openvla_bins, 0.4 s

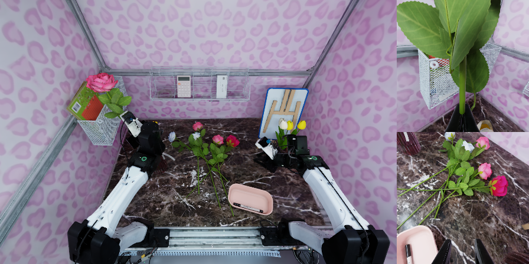R 276 121 766, -58 5 81, 64 -59 49, 26. L -281 -27 670, -75 -48 45, 65 -65 39, 4. Camera 885, -1 -63 -77

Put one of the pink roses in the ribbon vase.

128 128 128 128 128 128 74 141 164 180 128 128 128 0
